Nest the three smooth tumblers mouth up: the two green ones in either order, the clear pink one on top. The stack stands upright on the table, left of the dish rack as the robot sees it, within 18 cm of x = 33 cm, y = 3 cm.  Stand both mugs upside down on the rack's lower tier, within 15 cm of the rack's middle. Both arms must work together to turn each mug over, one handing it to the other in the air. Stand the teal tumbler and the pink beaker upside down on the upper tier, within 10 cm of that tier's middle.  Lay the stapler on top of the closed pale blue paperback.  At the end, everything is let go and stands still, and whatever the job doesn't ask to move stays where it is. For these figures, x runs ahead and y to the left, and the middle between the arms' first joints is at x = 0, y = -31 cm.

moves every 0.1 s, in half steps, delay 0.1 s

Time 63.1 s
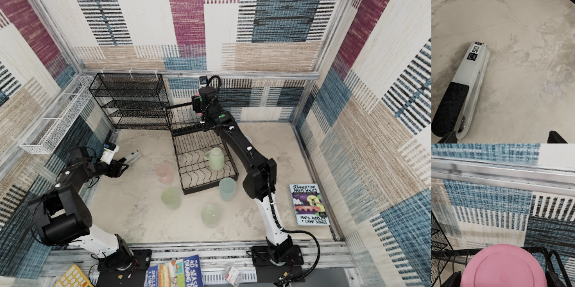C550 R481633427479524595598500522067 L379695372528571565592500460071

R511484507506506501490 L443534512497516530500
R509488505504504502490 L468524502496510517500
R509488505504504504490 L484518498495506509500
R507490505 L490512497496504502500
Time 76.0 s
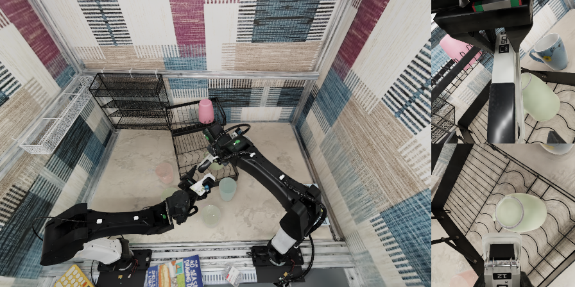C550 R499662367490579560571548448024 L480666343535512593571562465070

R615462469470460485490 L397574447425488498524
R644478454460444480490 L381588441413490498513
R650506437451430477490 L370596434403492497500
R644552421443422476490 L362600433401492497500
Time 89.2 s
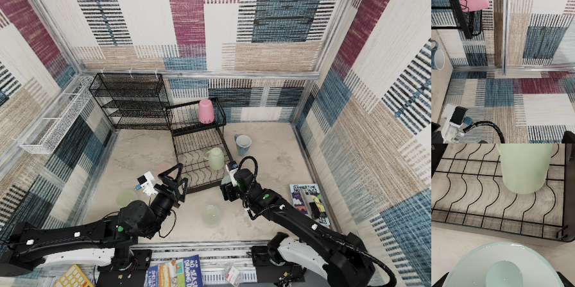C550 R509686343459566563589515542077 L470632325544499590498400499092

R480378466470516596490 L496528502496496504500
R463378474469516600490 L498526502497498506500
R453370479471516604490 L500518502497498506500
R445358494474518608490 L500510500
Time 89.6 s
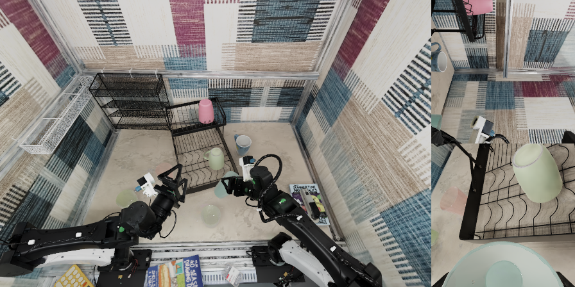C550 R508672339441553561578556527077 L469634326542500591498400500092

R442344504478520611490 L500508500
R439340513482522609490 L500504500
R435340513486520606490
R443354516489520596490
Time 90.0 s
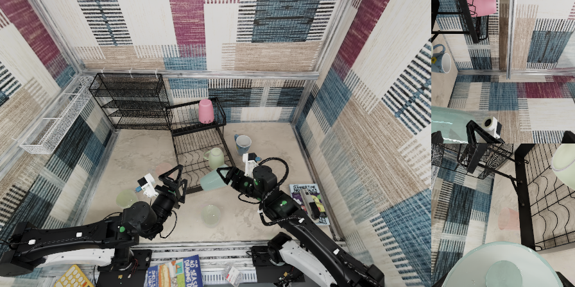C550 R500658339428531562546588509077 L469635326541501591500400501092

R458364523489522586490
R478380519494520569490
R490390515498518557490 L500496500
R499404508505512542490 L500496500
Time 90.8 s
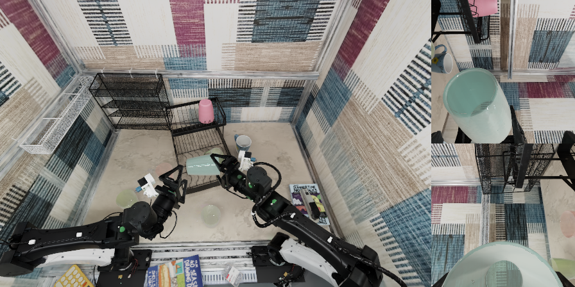C550 R492644343428508569507600495077 L469636326541502591501400502092

R500444496510502515490 L500496500
R500450496510500513490 L500496500
R502466496507500509490 L500496500
R504484498 L500496500
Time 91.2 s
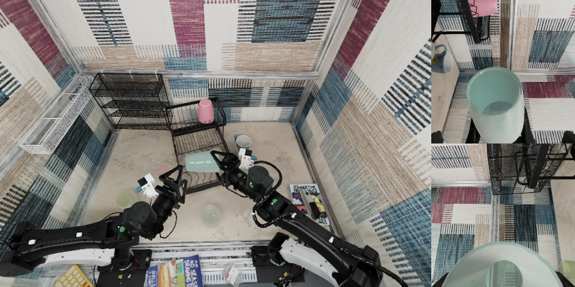C550 R491638343428502570501600498077 L469636326541502591501400502092

R502494498 L500496500
L500496500
L500496500
hold
hold
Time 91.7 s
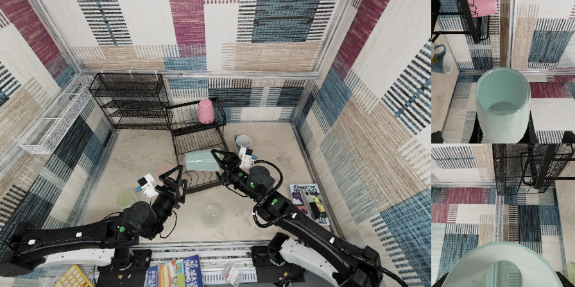C550 R492637343429500570500600499077 L469636326541502591501400501092

hold
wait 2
L507502525
L512504549500502498500
L524504572
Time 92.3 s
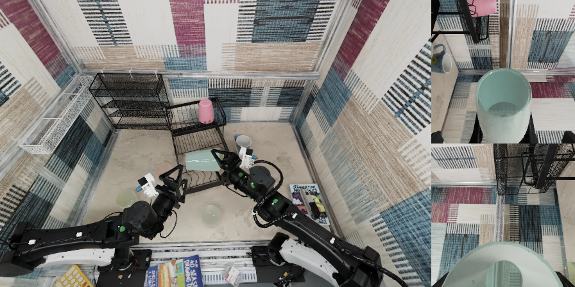C550 R492637343429500570499600499077 L469636327541502591501400501092

L539502578500506498500
L545498561502510496500
L542494548501510494500
L525492523501510494500
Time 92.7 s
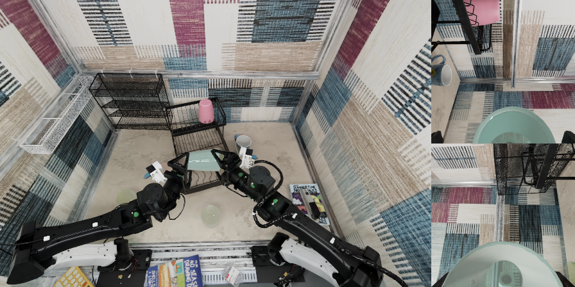C550 R492637343428500570499600499077 L473638340539503592503400502092

L515488510501508494500
L506490501501506494500
L502494502
L500496502502502496460
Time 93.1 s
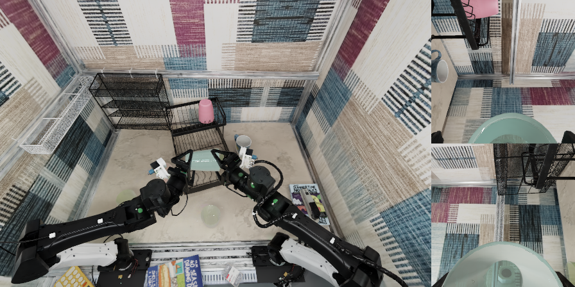C550 R492637343428500570499600499077 L476637342542503591502400502092

L500496504500500496460
L498498502500500498460
L500502502500500500460
L500502502500500500460
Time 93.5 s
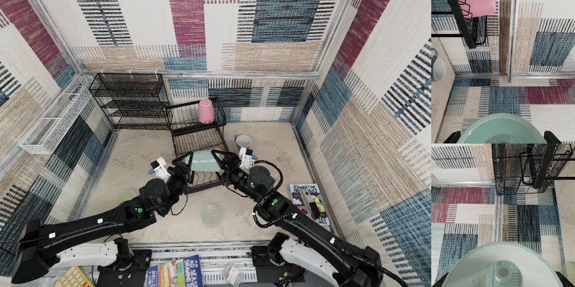C550 R492637343429501570500600499077 L476636342542501591500400501063

L498502502500500500460
hold
hold
hold
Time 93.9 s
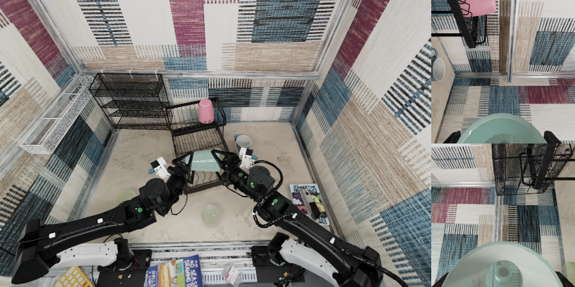C550 R492637343429501570500600499077 L476636342543501590500400501063

hold
R500498500500500500517
R500498500500500500517
R500498500500500500515
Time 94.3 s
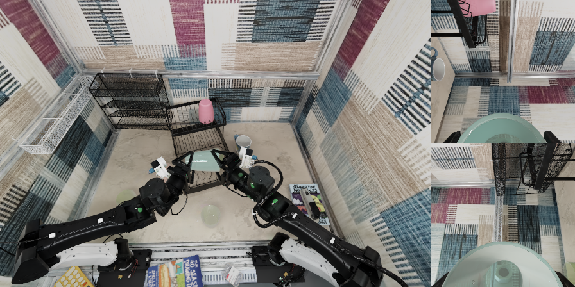C550 R492637343429500570500600499085 L476636342543501590500400501063

R500506500
R500512502
R500514502
R518514484
R536514466
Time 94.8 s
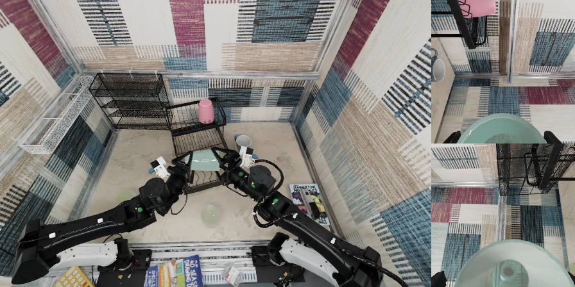C550 R492635342429499570499600500092 L476636342543501590500400501063

R557518447 L496494523501502508490
R564526441495500494500 L489490547502502518490
R555540468495500476500 L474468591506502538490
R540556498495500458500 L471444616510506551490
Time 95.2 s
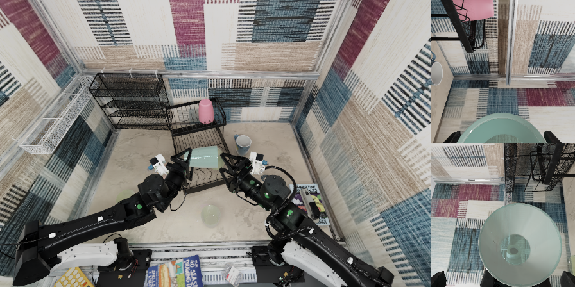C550 R501631333428494570496600504093 L473635347541502591502400501063

R540596550496502426500 L474414628515516563490
R543620580499498405500 L480410627516522571490
R552632603502494395500 L484424629515528583490
R550638607504486393500 L488442630512530591490
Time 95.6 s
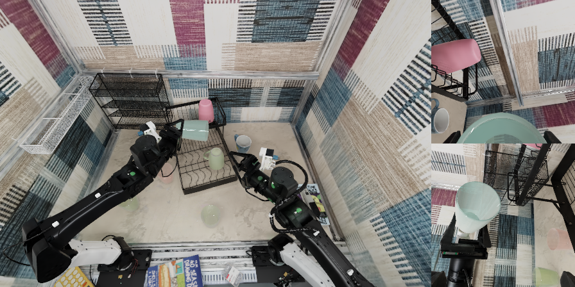C550 R511640343435514575526597504093 L465621372537506593528404495063

R548634607506480395500 L490464630511530599490
R552626609511480396500 L490478626512528603490
R559614612515482400500 L491504616512528607490
R564604620517484401500 L490524612512526611490
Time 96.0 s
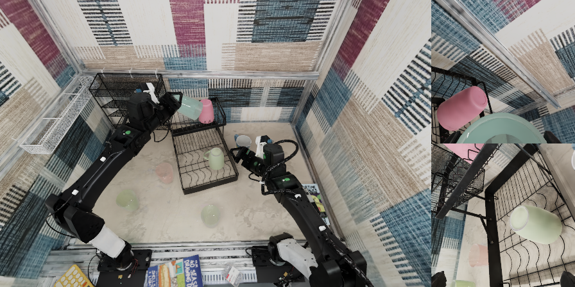C550 R518661363447545572569572505093 L460612397539516591565425485063

R570600623517490403500 L493558599512526611490
R575596626517492403500 L496582589514524611490
R569578613518494413500 L501602564511520601490
R566562601517496422500 L503600548512518589490
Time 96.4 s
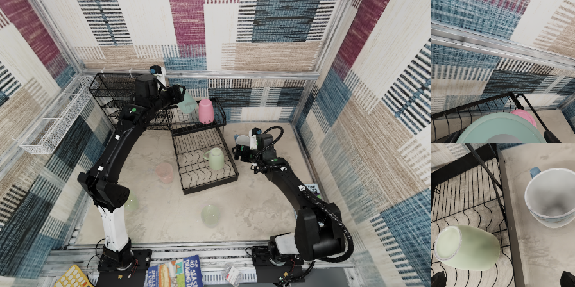C550 R526678381466562571593535514093 L459620415536529589591467474063

R555542574515498438500 L503572530511514563490
R547528557513500450500 L502546522513508541490
R536516536509502469500 L504520518511504523490
R527510521506504479500 L504504514511502511490
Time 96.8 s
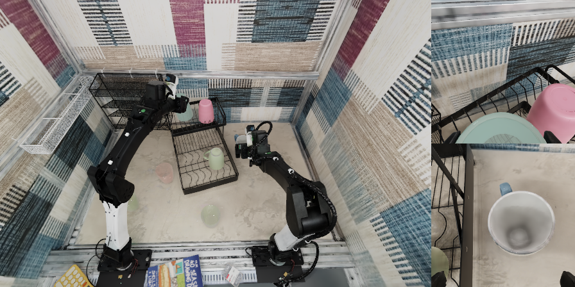C550 R532685392482564574598507518093 L458634419533539586594495466063

R519508512503504488500 L501486510511500505490
R517510508499504492500 L501484508510500503490
R515512506499504494500 L501482506508500501490
R515512504 L501482506508500501490
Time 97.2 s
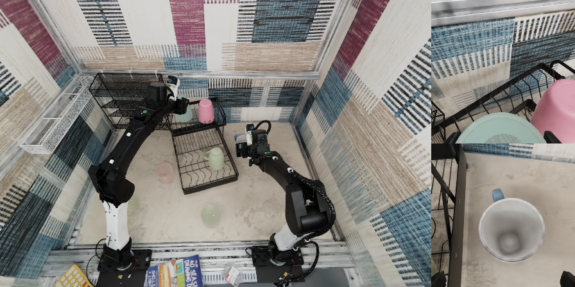C550 R533685393485563576598501518093 L458635420532539586594499466063

R511512505 L502486504506500501490
R508512503 L502488504
R506508501 L500490504
R504502500 L500492502
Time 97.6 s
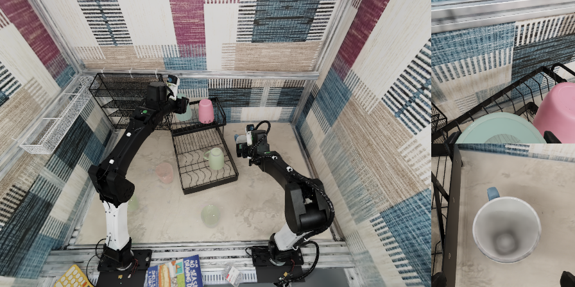C550 R534686394487564576599500517093 L458634421531538587594500466063

L502494502
hold
hold
L500506500
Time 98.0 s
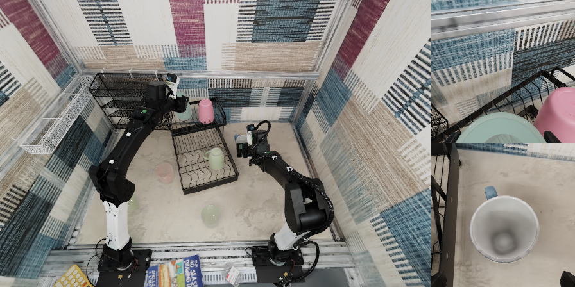C550 R535686394488564576599500516093 L458633421531536588594500466063

L500506498
L500506498
L500506498
L500506498
L500506498
L500506498
L502526500490500503490
L502548500483500506490
R498516514 L502564502483500506490
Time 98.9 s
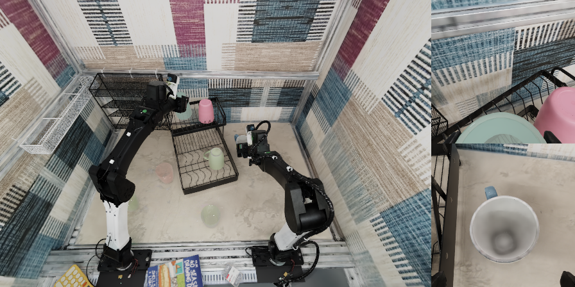C550 R535686394488564576599500516093 L458634421531537587594500466063

R497532530 L502570500485500506490
R496554553 L500562498490500503490
R493570567 L500546498
R490560574 L498506498
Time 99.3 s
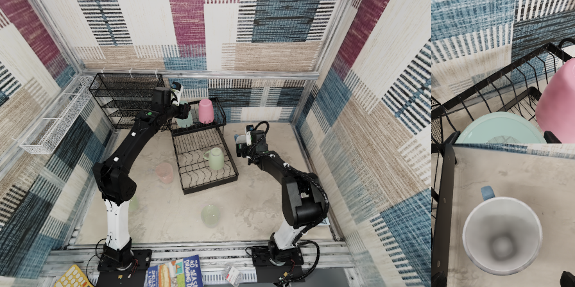C550 R535692398488565575599500516093 L460646421531546583594500465063

R488546572 L493498495
R489526560506498501500 L491498495
R489518549 L491498495
R493510531 L491498495
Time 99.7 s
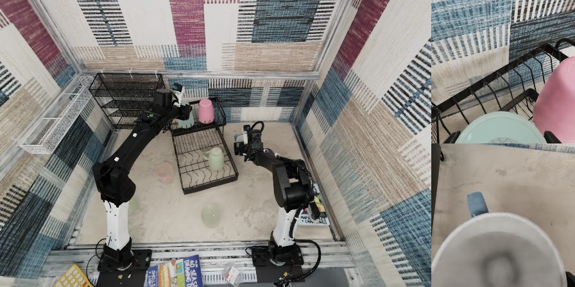C550 R534701407489565575599499516093 L460647421532545584594500465063

R496506519 L491498495
R497506508500500500460 L492498497500498500520
R497506506500500500460 L492498497500498500520
R498508504498500500460 L492498497500498500518
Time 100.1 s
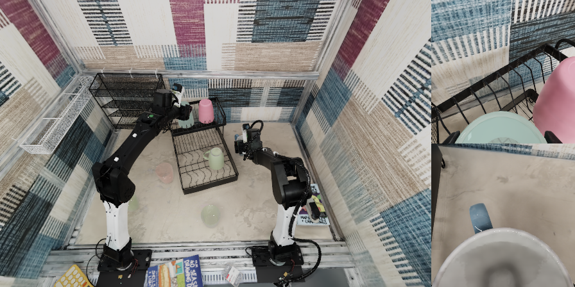C550 R533701410487564576599500516080 L460647421531544584594500465073

R498508502498500500460 L494490497
R498506500498500500460 L496482496
R500508498 L498480496
R500482498 L495468489
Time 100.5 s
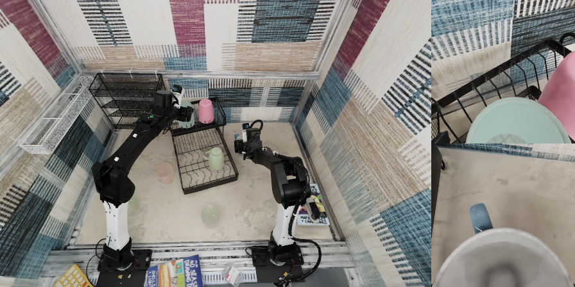C550 R533701411487563576599500517080 L459648421531545584594501466082

R500460496498500502490 L492458481
R502416480498504520490 L489444471
R506372465502508538490 L488432463
R505330437507512560490 L484416447495502491500
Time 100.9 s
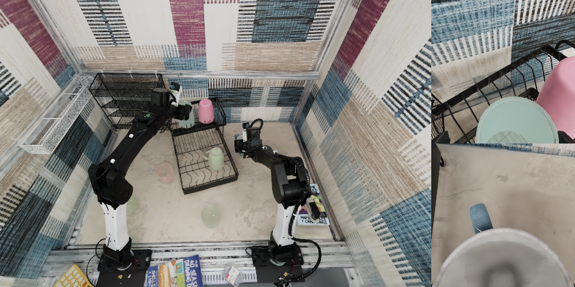C550 R533701409487567573599503515080 L458642419531544584594501466082

R497292420516516575490 L483412434490502479500
R471288403520516588490 L481432405479504456500
R449312387517516597490 L487458383469506435500
R422348382512514603490 L495498366459510420511
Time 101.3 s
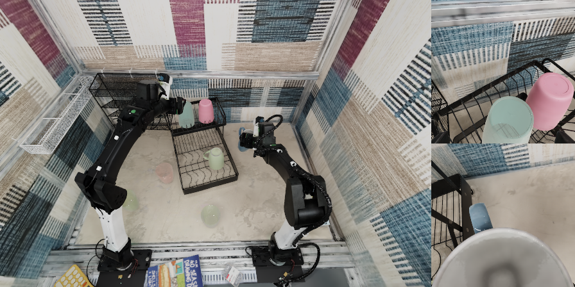C550 R535676398475557578594533506080 L453627408534541584594489467082

R403372384508514608490 L507518368458510410511
R370384396510514610490 L518538377459512404506
R355380410516516611490 L524544387461512400500
R349382430520522608490 L526546390464510395500
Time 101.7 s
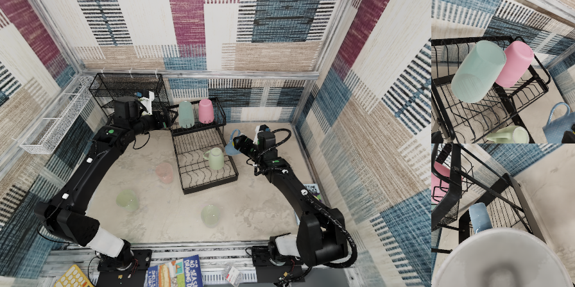C550 R519665380458545579570571496080 L450631385551541576581447474092

R357384446522528606490 L524540395468510393500
R371388464523532600490 L525534401470510395500
R385394477523534596490 L524526411472510396500
R408404490521534584490 L522512431478510408500
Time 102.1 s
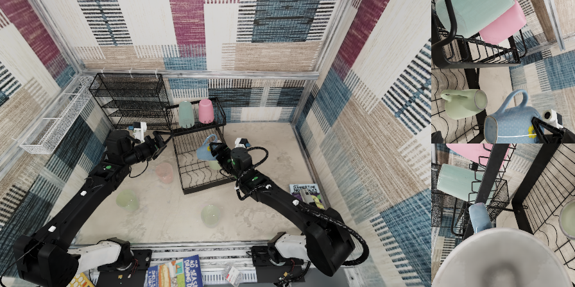C550 R491660368448527581537593493080 L450644366566527570546412490092

R431412494520532574490 L520504445481510420500
R461404496521528560490 L518486466489508437500
R479388496522522550490 L515480476492508451500
R498382500523516542490 L515474486498508468500
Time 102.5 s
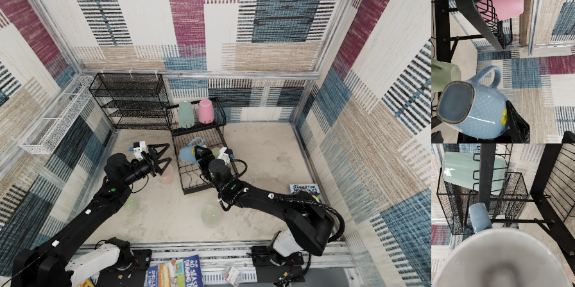C550 R476662366453518586517598489080 L450649357572509569512401501092

R504386500522512536490 L513480492500508482500
R508404499519508530490 L514488496499508490500
R506418495517506526490 L514498496497508494500
R503420494517502524490 L514504496498506496500
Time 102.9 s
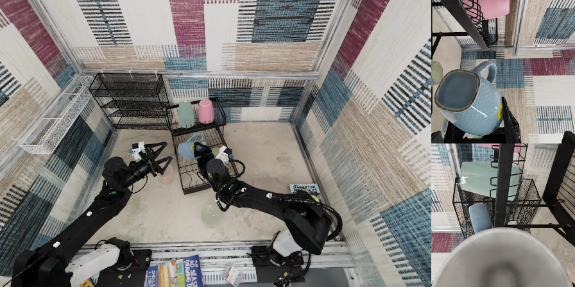C550 R476657367456512589511599492080 L450645356573501569501400500092

R501420494517502524490 L514506496498506498500
R501426494517500522490 L512510499498506500500
R503434494514500519490 L508512501496504500500
R505452493510500513490 L504514504
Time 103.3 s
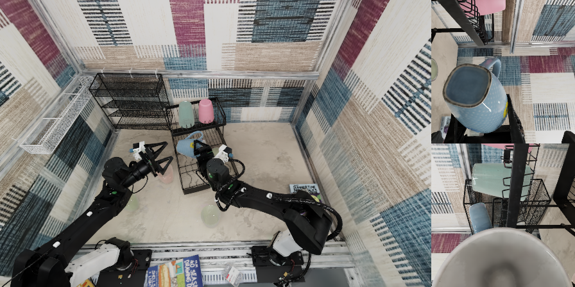C550 R475653367457506590505600495080 L451644356574499567500400499092

R506468495505500508490 L502512502
R504484498 L502506500
L502502500
R498510500
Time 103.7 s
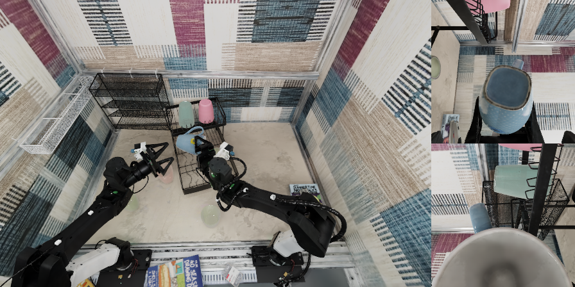C550 R476646366457500590499600500080 L452645356575501566500400501092

R498512500
R498514500
R498512500
R498512500
R498512500
R498510500
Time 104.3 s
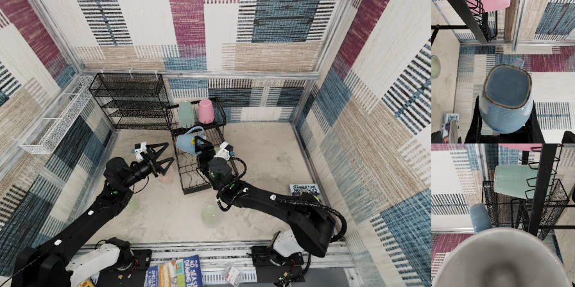C550 R476646366457500590499600499080 L452645356575501566500400501092

R500508500
R500506500
R500504500
hold
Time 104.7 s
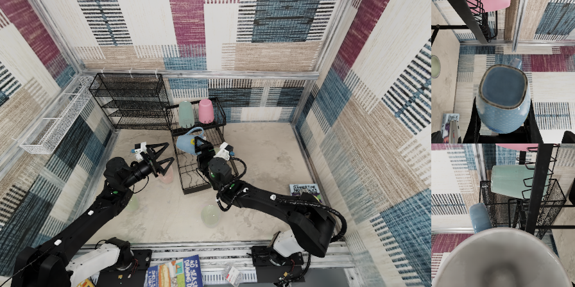C550 R476647366457501590500600499080 L452646356575501566500400501092

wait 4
L518498520
L538498538
L559494558502500498500
L564478567508498495500
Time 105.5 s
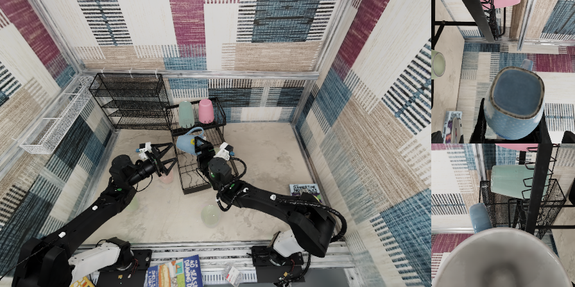C550 R476647366457501590500600499080 L456649359576505564501400506092

L551466559511494495500
L538462548511494495500
R496500498 L517472530509494495500
L504476520508494495500
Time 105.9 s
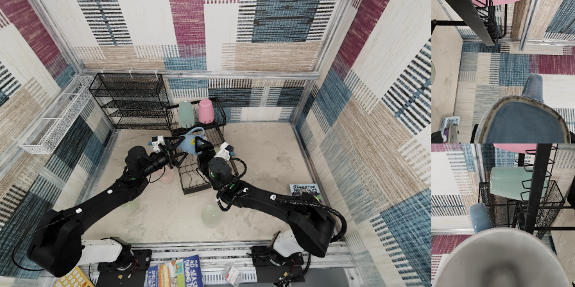C550 R477647366457502590501600498080 L466649367577504564501400505092

L497478510508494495500
L497478508508496495500
L497478506508496497460
L499478506508498497460
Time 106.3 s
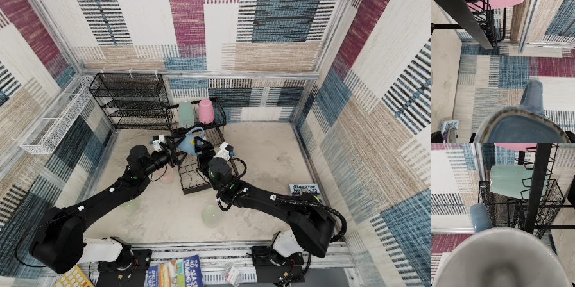C550 R476648366457502590501600498080 L466648368576503565501400504084

L498488504504498498460
R500496500 L498496504500498498460
R500496500 L498496504500498498460
R500494500 L498496502500498498460
